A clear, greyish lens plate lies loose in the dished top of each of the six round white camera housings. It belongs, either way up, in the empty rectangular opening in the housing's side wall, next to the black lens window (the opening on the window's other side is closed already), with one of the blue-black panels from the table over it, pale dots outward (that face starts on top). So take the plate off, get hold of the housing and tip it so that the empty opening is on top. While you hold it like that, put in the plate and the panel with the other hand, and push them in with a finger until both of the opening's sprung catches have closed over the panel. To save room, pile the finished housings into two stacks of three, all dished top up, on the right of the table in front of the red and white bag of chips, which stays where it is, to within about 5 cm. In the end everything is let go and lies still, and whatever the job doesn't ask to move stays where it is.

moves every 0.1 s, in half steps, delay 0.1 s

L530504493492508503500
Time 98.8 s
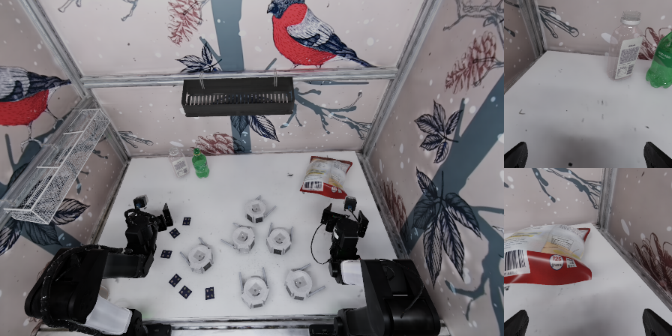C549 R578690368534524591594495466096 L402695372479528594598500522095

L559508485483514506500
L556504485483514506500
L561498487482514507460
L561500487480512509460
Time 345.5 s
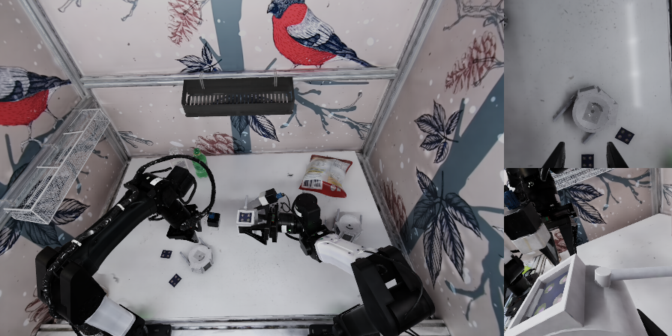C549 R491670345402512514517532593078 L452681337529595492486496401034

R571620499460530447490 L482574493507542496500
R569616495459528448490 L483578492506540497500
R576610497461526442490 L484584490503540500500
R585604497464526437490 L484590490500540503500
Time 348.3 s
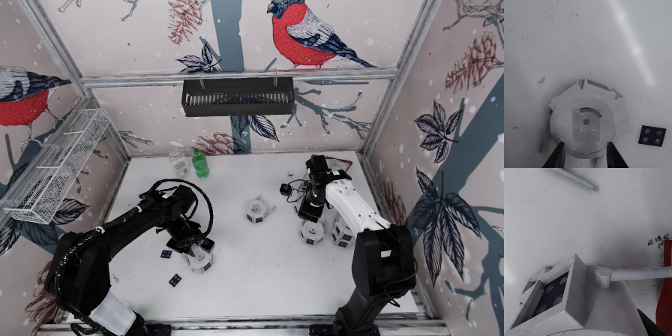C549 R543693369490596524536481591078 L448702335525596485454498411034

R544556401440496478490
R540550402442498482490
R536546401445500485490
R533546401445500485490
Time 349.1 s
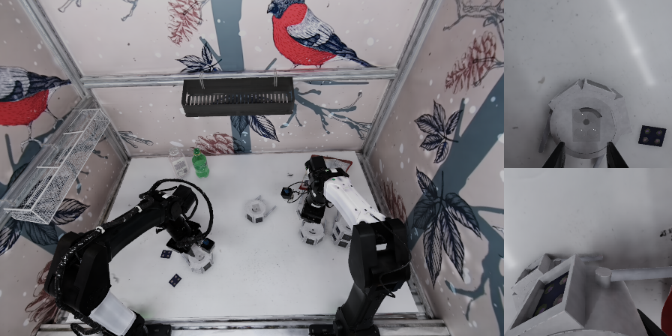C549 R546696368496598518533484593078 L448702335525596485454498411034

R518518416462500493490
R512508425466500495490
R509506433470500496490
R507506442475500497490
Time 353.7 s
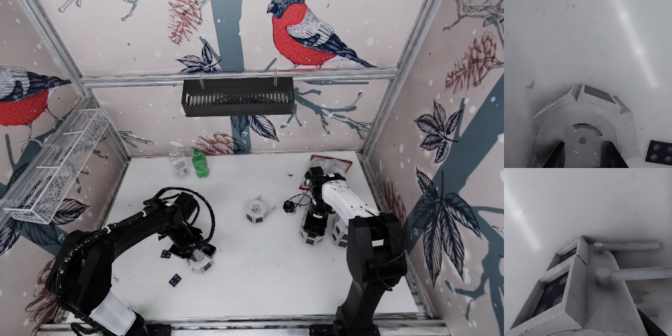C549 R549705357500600499532501595078 L448709334525596486456499410034

L500506503
L500506503
L500506503
L500506503
L500506503
L500494503
L501484504
L500484506
L500484506
L500484503
L500484503
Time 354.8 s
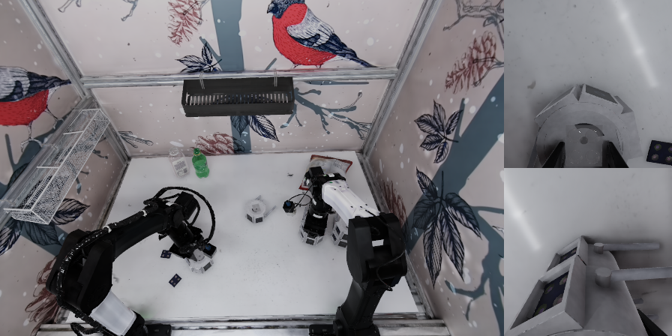C549 R549705357500600499532501595078 L448709334525596486456499410034

L500484503
L500488503
L499492499
L497496497
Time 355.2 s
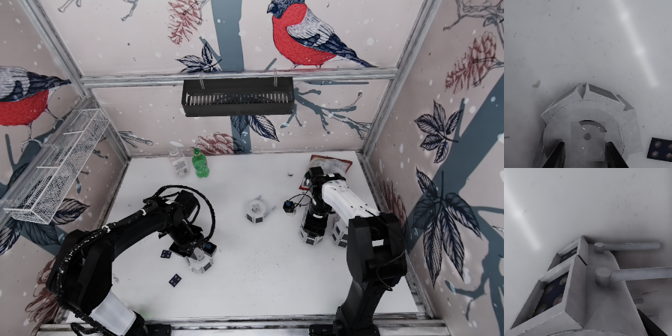C549 R549705357500600498532501595078 L448708335525596486456499410034

hold
hold
L500496503
L500496503
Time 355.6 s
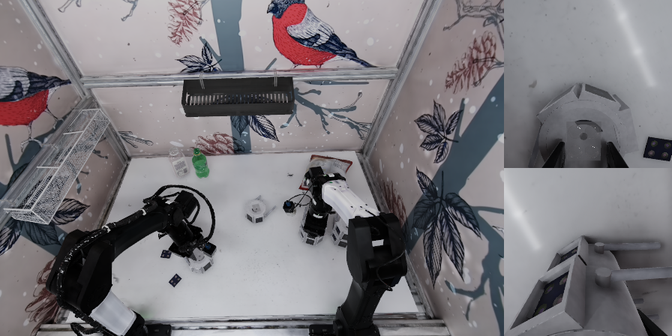C549 R549705357500600498532501595078 L448707334525596485456498410034

L500496503
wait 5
L501504501
L501512501
L501518501
L501522501
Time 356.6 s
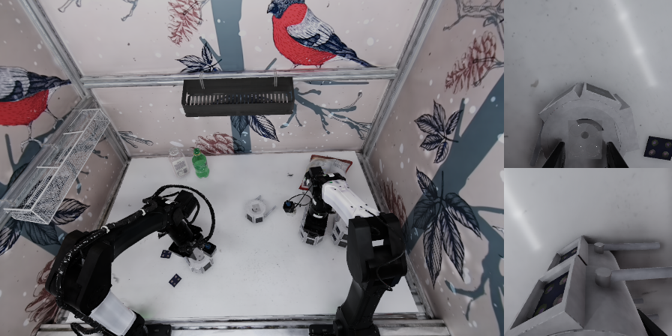C549 R549705357500600498532501595078 L448707334525596486456499410034

L499522499
L499520496
L497520494
L499518493
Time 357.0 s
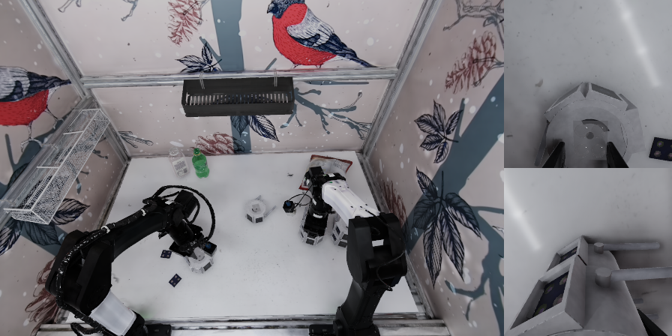C549 R549705357500600499532501595078 L448707335526596487456500410034

L497518492
L497518492494500503500
L497516494
L499512496
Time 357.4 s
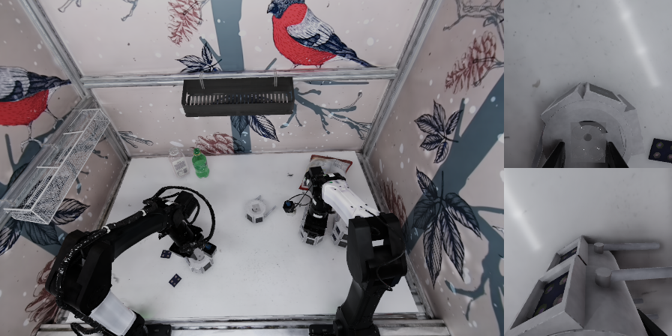C549 R549705357500600499532501595078 L448708335526596487455500410034

L500510497
L500506497
L500506497
L500506497
L500508497
L500510497
L500508497
L499508499
L500508497
L500508497
L499508499
L499508499
L500508497
L500508497
R500500500500500500518 L499508496500500500500
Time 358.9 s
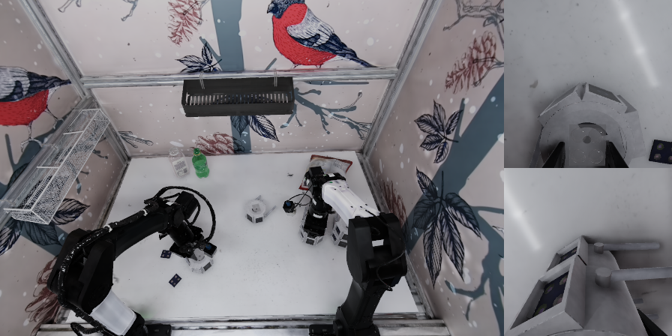C549 R549705357500600499532501595078 L448709335525596486455499410034

R500500500500500500518 L499508496503500497500
R500500500500500500514 L499510496
L499508496
L499508496500500500488
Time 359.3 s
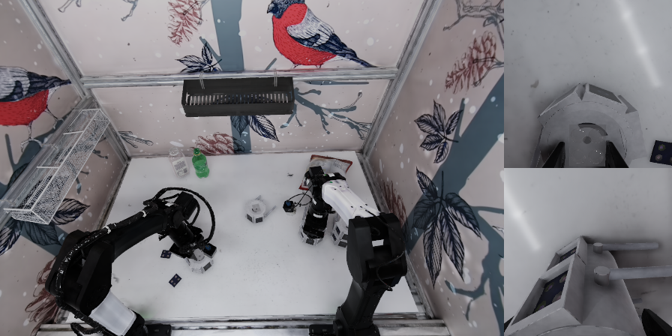C549 R549704357500600499532501595094 L448709335526596488455501410034

L499508496499500499488
L497508492497500500493
L496508490496500501495
L496508490496500501495
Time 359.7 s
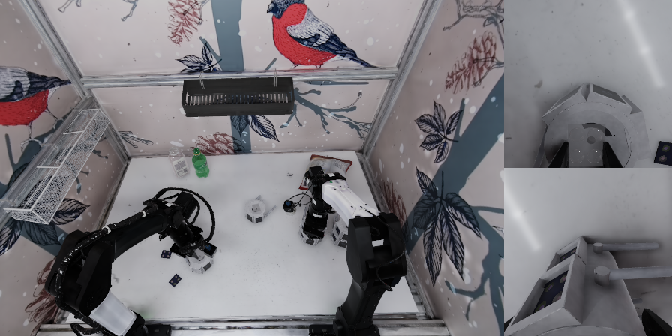C549 R549704357500600499532501595094 L448709336526596489455502410028

L496508490496500501495
L496508490496500501505
L496508490
L496508490
L496508490
L496508490
L496508490
L496508490
L496508490
R501478496 L494476489
R501452493497500500500 L493444484493500501500
R500424497 L480414480497486500500
R500406500 L472388483507472496500
R470426488503490500500 L457386478513464493500
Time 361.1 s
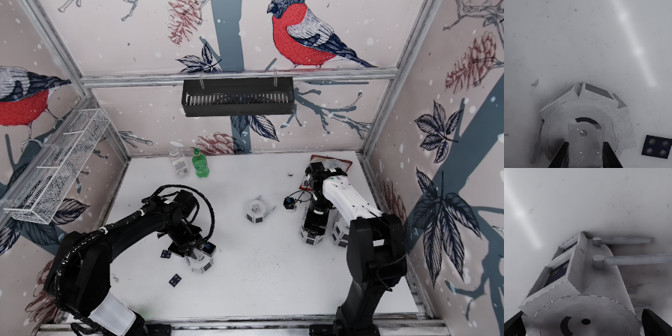C549 R549698358500600498532501595094 L447704334526596487457499410028

R443452472501482501500 L449394475513460493500
R429472467501478501500 L450418474508464494500
R419480471504476501500 L450434471506466494500
R419484477506476503500 L447438468506466494500
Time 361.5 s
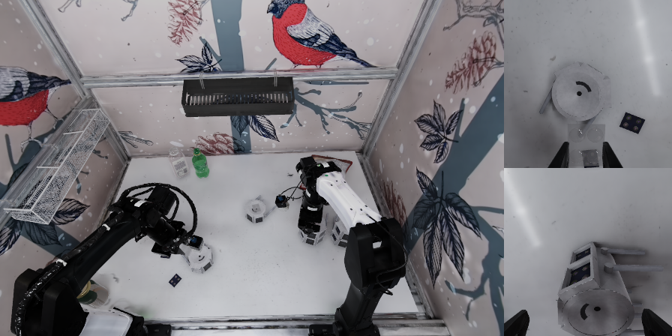C549 R540692355500600499523501597094 L440690331530595500475508404028

R419486479507478504500 L447438468507466493500
R418488481509478506500 L447438465507468493500
R415490484509478506500 L449440464507468493500
R414492488510478507500 L452440464508468491500
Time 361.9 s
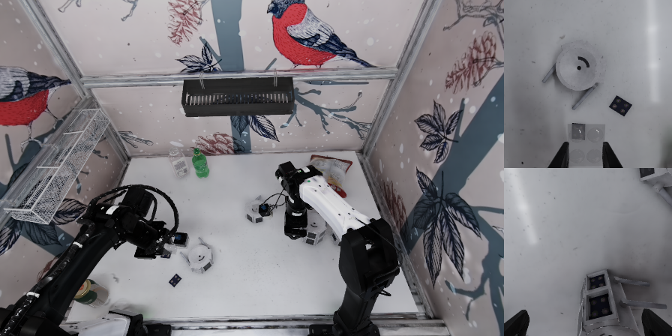C549 R527691351500600499507501600094 L430682328531595510493512401027

R409494489510478507500 L454436466510470490500
R408496494511478508500 L456430468513470490500
R407500495510478507500 L460428472514472489500
R407506495509478506500 L466428475514476489500
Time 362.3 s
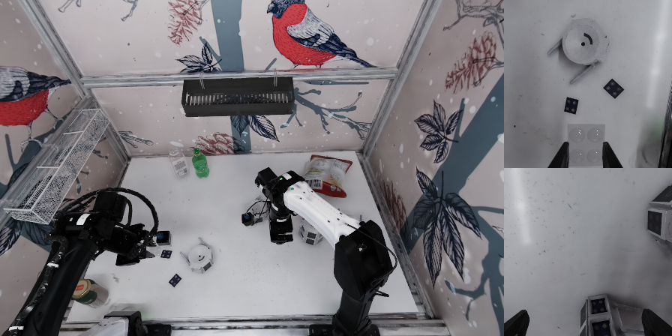C549 R514691346498600502492498600094 L421675324529594518512515402027

R405508496509478506500 L470432476515480490500
R407508495509478506500 L476436479515482490500
R407508495509478506500 L490450482514492491500
R405508494509476506500 L504462487513500493500
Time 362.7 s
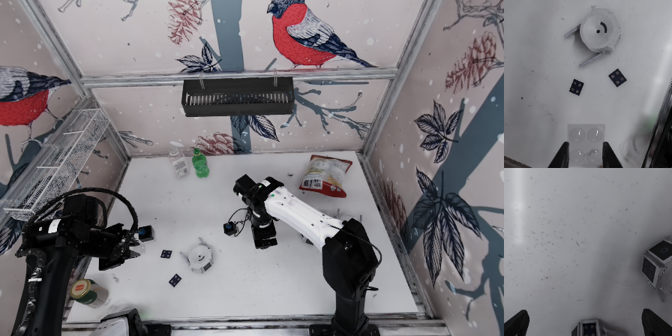C549 R499692343496600503478496597094 L413668321528592527528519406027

R408510494509476506500 L511474491511504494500
R408510494509476506500 L513476496510504496500
R407510492509474506500 L511476497511504497500
R408510494509474506500 L511476497511504497500
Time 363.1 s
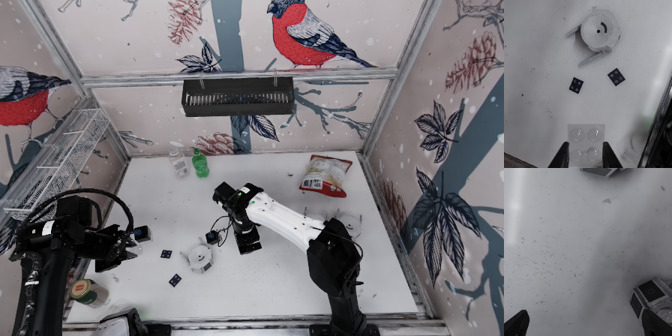C549 R485693340494600504465494594094 L413667320529592527529519406027

R407514492509472506500 L510478499510504496500
R407516492509472506500 L506486500506502497500
R408516491509472506500 L503494500
R408518491507472504500
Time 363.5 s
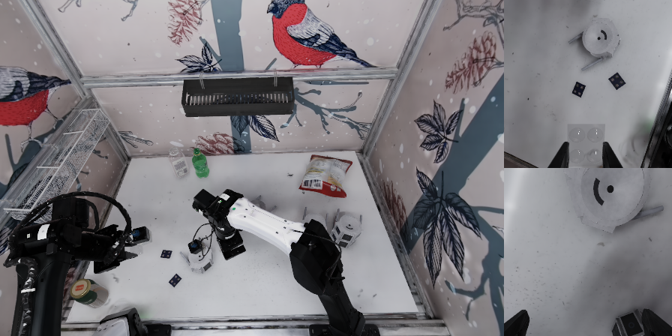C549 R473695337491599505454491588094 L414664319531590530528522406027

R415516492507472504500
R426518492507476501500
R445518491506478500500
R465514493504486499500
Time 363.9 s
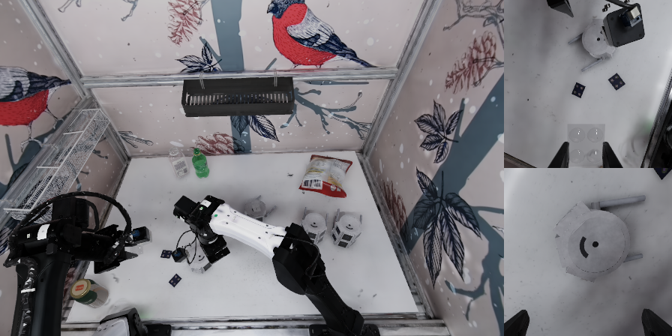C549 R458697335487599507442487580094 L414664319531590530528522406027

R472514497504488499500
R475516500504490499500
R473518499506490500500
R475520497504490499500
